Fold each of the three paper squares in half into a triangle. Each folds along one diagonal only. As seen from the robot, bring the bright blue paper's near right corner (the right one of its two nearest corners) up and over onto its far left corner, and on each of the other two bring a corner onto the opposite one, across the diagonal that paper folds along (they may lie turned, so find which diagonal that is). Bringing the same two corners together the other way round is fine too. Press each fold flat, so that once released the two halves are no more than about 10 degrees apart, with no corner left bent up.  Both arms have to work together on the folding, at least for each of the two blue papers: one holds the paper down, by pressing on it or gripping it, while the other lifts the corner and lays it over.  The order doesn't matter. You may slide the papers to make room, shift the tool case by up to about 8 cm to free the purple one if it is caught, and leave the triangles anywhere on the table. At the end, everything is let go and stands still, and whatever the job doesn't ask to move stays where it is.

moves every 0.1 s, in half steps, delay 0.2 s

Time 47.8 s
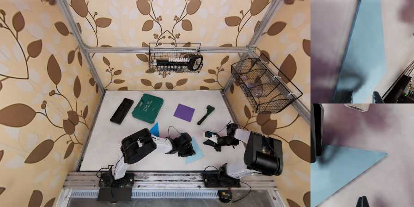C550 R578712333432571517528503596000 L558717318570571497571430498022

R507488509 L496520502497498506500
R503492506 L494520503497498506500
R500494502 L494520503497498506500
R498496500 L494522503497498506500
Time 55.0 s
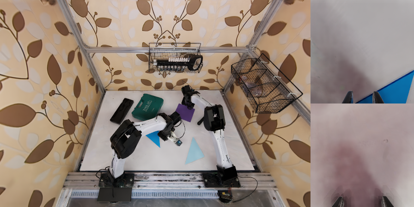C550 R568719425521588543591499458045 L515708344510599509431514429022

R482522422485510506500
R473522401481514507500
R466522390477518509500
R463522388477520509500
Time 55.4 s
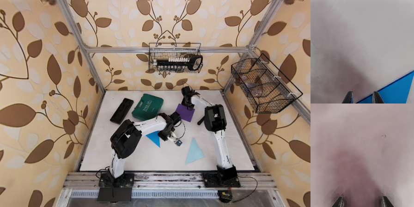C550 R567719420522588543588501453045 L515708344510599509431513428022

R461522382475522509500
R460524376471522512500
R458524374471522512500
R457524372469522512500
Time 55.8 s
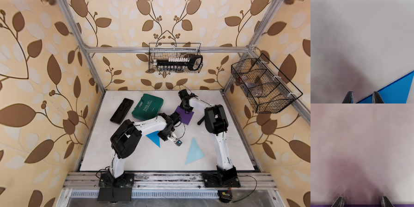C550 R562719411523589540584503445045 L515708344510599509431513428022

R455526369469522512500
R453526367469522512500
R451526367467520512500
R451526371467518512500
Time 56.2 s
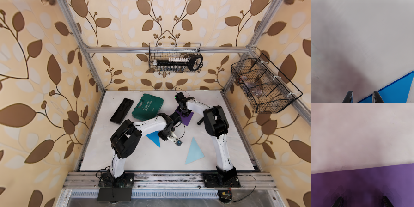C550 R555719399523591535577505436045 L515708344510599509431513428022

R466524391469514510500
R480520408471510508500
R490516425472506506500
R497506434474502505500
